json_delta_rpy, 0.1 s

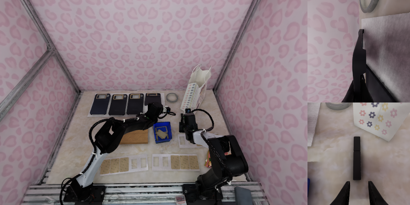R 384 -266 53, 70 -3 -71, -4 -100 1, 29. L 527 -53 91, 93 0 -37, -37 2 -93, 8. Camera -118 -55 890, 64 0 -77, -1 -100 0

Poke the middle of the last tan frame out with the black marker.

{"right": {"position": {"x": 1.7, "y": 0.0, "z": 2.4}, "rotation": {"roll": -0.1, "pitch": -0.7, "yaw": -0.2}, "grip": 0.32}, "left": {"position": {"x": 0.0, "y": -0.1, "z": 0.6}, "grip": 0.04}}
